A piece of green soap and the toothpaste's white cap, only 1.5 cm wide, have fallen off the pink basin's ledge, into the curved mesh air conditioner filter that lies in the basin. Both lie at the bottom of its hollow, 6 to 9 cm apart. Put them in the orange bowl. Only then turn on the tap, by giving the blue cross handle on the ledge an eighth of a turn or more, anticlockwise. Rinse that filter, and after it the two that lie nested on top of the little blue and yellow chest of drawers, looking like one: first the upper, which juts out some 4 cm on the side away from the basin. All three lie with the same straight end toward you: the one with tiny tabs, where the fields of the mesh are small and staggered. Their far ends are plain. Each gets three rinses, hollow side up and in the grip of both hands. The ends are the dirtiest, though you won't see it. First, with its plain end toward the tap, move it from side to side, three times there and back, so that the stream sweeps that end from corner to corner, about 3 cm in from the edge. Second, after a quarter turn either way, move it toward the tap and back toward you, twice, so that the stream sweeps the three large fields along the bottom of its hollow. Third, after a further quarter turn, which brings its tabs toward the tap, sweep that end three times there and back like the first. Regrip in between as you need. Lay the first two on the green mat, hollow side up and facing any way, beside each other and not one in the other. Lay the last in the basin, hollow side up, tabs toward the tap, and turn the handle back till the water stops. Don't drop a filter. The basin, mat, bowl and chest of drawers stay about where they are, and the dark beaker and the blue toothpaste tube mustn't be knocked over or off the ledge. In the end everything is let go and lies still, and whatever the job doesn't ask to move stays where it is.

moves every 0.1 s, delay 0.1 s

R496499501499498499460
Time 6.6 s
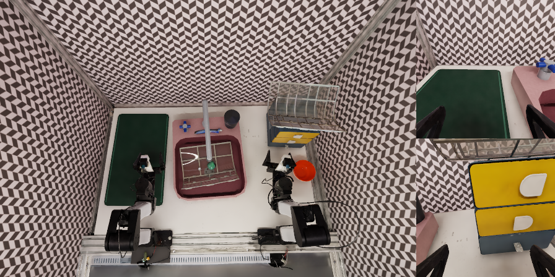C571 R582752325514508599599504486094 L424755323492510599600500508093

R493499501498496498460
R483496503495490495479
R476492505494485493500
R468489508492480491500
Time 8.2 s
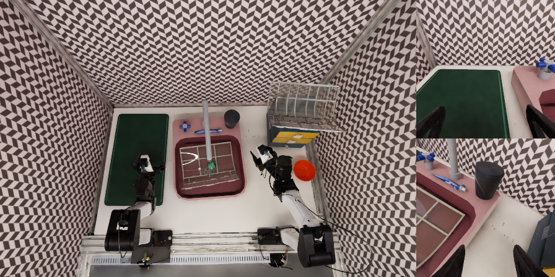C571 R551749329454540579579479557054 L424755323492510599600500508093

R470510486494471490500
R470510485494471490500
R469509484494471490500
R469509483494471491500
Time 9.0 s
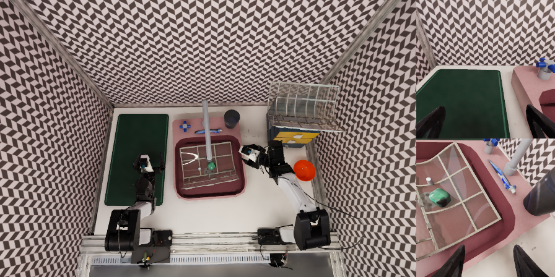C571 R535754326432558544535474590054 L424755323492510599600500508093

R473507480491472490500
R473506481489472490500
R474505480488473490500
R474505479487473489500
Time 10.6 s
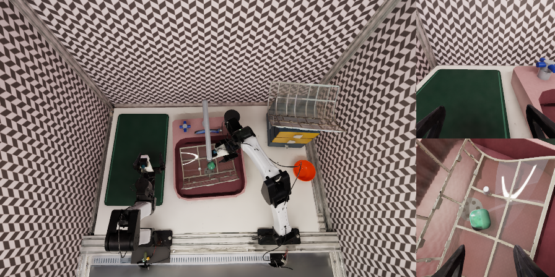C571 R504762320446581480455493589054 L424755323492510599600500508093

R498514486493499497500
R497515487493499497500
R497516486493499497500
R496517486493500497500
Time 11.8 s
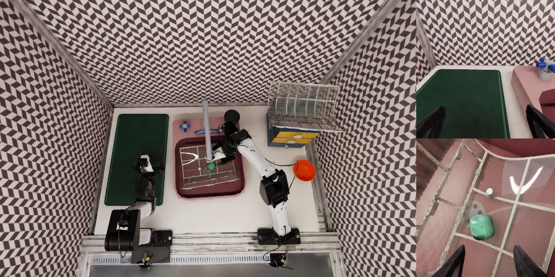C571 R502767317447582477454495589054 L424755323492510599600500508093

R501503494496500499500
R501502495497500499500
R500501497
hold
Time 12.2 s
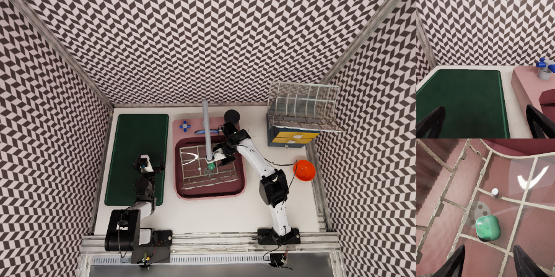C571 R503768316448582475454499589054 L424755323492510599600500508093

hold
R499498501
R498498502
R498498502
R499498502
R498498502
R499498502
R499498502
R499498501
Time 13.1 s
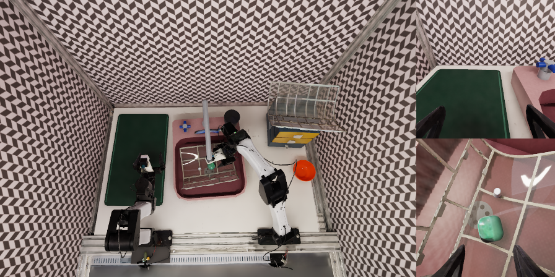C571 R503768315449582474454500589054 L424755323492510599600500508093

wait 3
R495508499
R492515498502499501500
R490520496
R493518495
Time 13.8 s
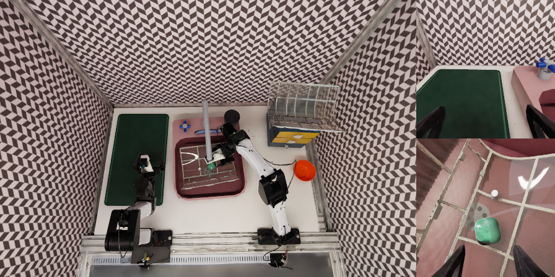C571 R501769315448582474453498588054 L424755323492510599600500508093

R494515497
R495514499501500500500
R496517497
R497517496
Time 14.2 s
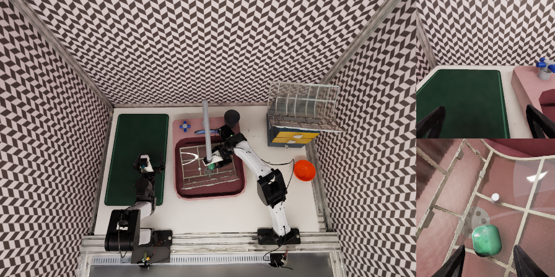C571 R499772314448581475453496588054 L424755323492510599600500508093

R497517496
R498515496
R498514496
R498514496
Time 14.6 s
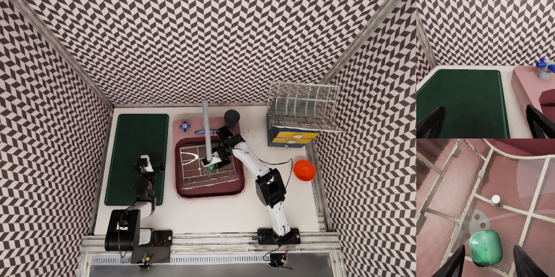C571 R497775314447581475452496588054 L424755323492510599600500508093

R499512496
R500511497
R502509497
R502509497
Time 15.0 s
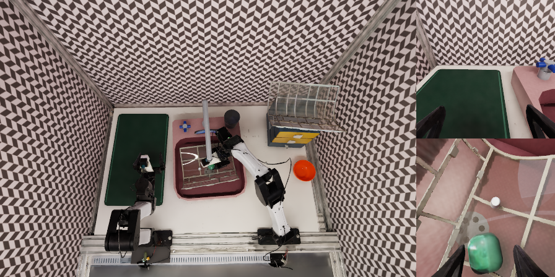C571 R496776314447581475452495588054 L424755323492510599600500508093

R503509497
R503509496
R503507497
R501505498
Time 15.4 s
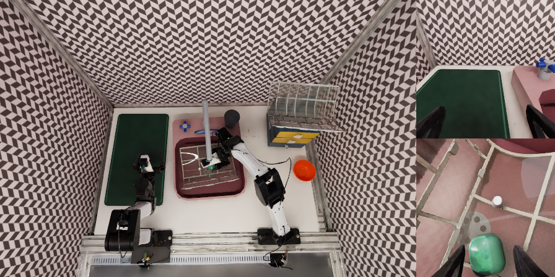C571 R497777313448581475452497588054 L424755323492510599600500508093

R500502500
hold
hold
hold
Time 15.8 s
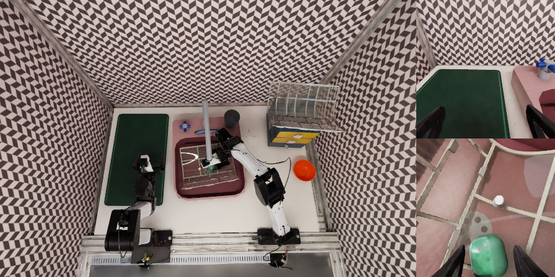C571 R497778313448581475453497588054 L424755323492510599600500508093

R501500500500499499474
R501500500501499499474
R501500500501499500486
R501500500500499500488
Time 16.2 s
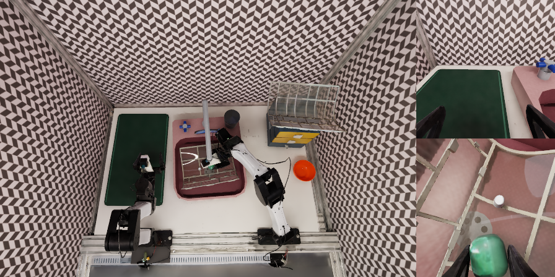C571 R497778313448581475453497588040 L424755323492510599600500508093

R501500500500500500488
R501500500500500500488
R502492500
R502485500
R510471501500504499490
R517457503500509499490
R527449508500516499490
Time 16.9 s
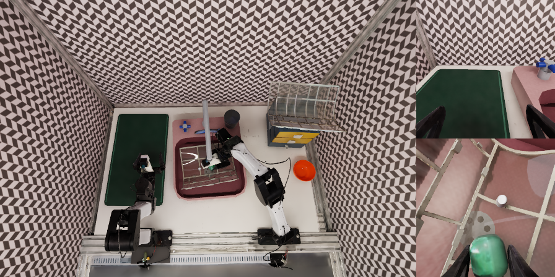C571 R498778312449582473453500588040 L424755323492510599600500508093

R536442512501523500490
R543444513501527500490
R545451512500529499490
R542456512499529499490
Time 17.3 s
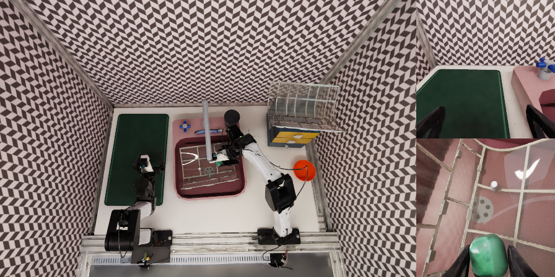C571 R508765315447583483472501596040 L424755323492510599600500508093

R541459512499529499490
R541461510499529499490
R543464508500529499490
R544474502501530500490
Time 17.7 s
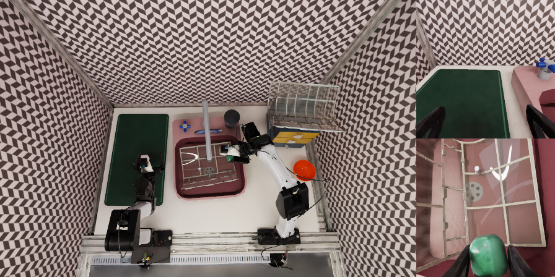C571 R522756319446584496499504600040 L424755323492510599600500508093

R544483498503530500490
R544491497505530501490
R542493501508529501490
R528490508509521502490
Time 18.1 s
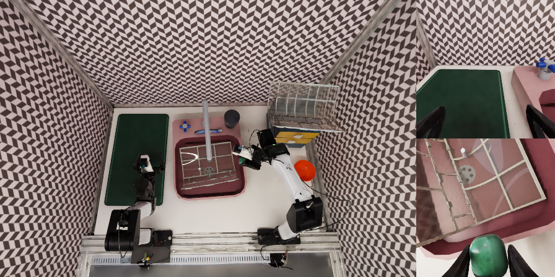C571 R537756315450586507528508596040 L424755323492510599600500508093

R528490510510521502490
R531491509511523502490
R526492506509519502490
R531490506510521501490
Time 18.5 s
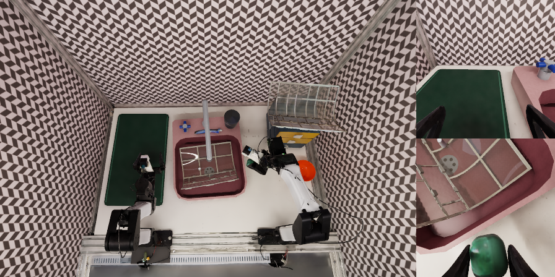C571 R547759313454587519547506588040 L424755323492510599600500508093

R533490509512522501490
R527491507510518501490
R532491507510520501490
R535491509511522501490
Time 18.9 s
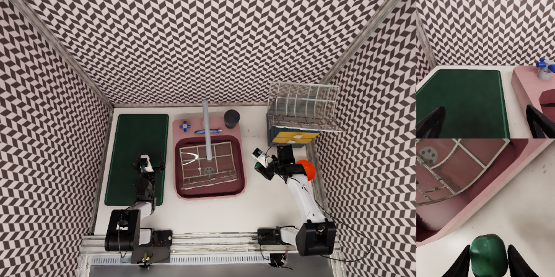C571 R557761311459587529563504578040 L424755323492510599600500508093

R528492506510518501490
R533491506510520500490
R535491507512522500490
R528491506511518500490
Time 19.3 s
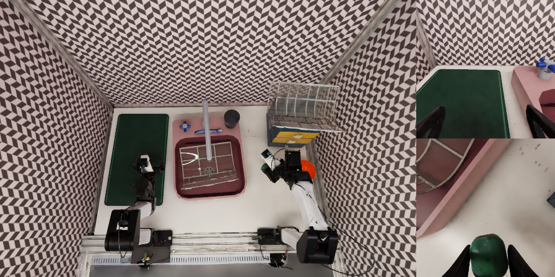C571 R566763309466586537576502565040 L424755323492510599600500508093

R534491506510521499490
R537490508511522499490
R530491507510518499490
R535489507510520499490
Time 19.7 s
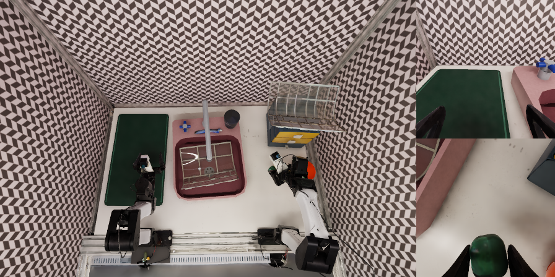C571 R576765307475586545588500548040 L424755323492510599600500508093

R538485509510522498490
R545483509510526498490
R550482508510529498490
R550481508509529498490
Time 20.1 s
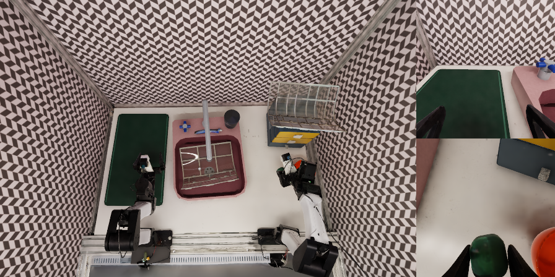C571 R588765306486586550596499528040 L424755323492510599600500508093

R551482507509529498490
R550481507508528497490
R547480508509526497490
R538480510509521496490
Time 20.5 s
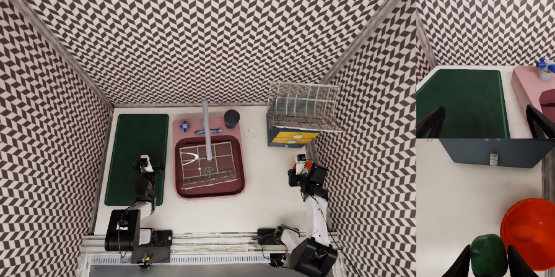C571 R602765304501586551600499501040 L424755323492510599600500508093

R534479512509518496490
R531478513509516496490
R531477514509515496490
R528476514510513495490
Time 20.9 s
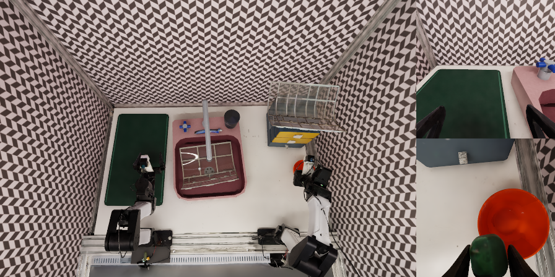C571 R609765302509586549599498484040 L424755323492510599600500508093

R525477514510511495490
R522477513510509495490
R522477514509508495490
R522477514509508495490
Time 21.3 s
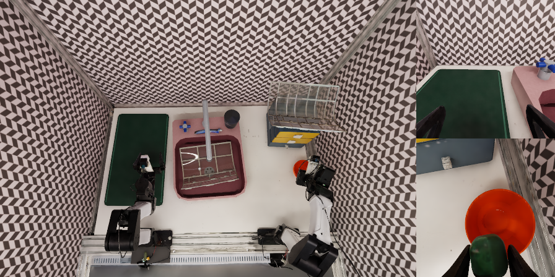C571 R613765302514586549597498476040 L424755323492510599600500508093

R522477514509508495490
R519478513509507495490
R517478513509506495490
R515478513510505495490
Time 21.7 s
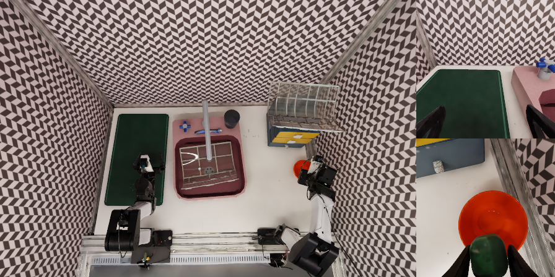C571 R616765302516586548596498472040 L424755323492510599600500508093

R514478514510504495490
R513478514510503495490
R513478513509503495490
R511480512508502495490
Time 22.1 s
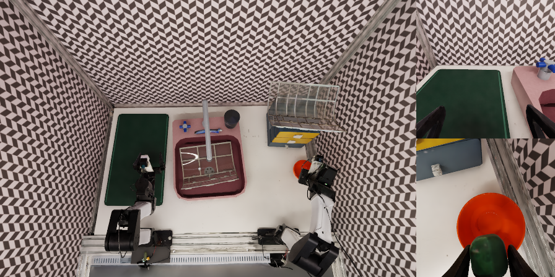C571 R617764303518585549595497470040 L424755323492510599600500508093

R508484509507502496490
R504490505504501498490
R501495501
hold
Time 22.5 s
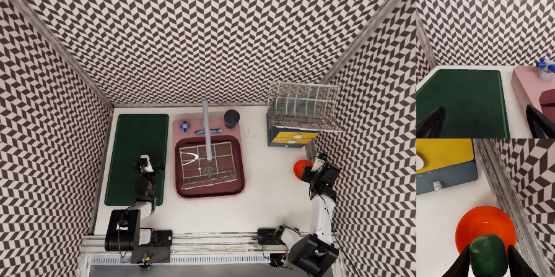C571 R619759306522581554595496468040 L424755323492510599600500508093

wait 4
R500514505498500501490
R501527511496499502490
R502529512495499502490
R500535508493499504490
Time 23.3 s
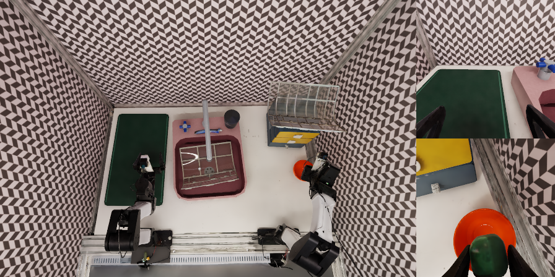C571 R620762307522582553594496467040 L424755323492510599600500508093

R498530504494499503490
R497528503494499503490
R496528501494499503490
R495526500493499504490
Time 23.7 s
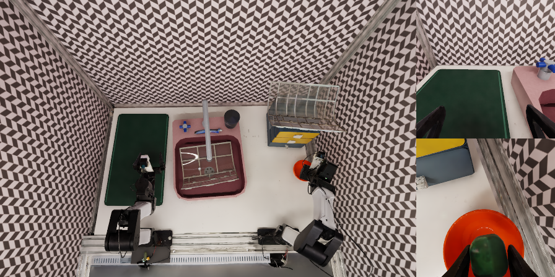C571 R621769309519585548594497467040 L424755323492510599600500508093

R495524499494499503490
R495519499495499503490
R495516499496499502490
R495517498495499502490
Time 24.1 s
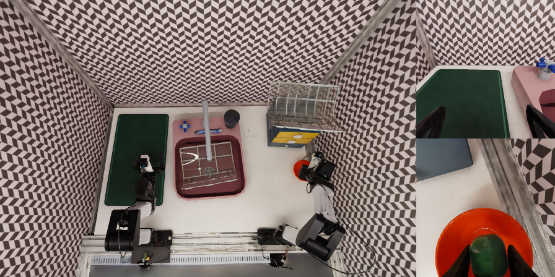C571 R621774309518587545595498467040 L424755323492510599600500508093

R494519497495499503490
R494520496494499503490
R494517497495499503490
R495514497496499502490
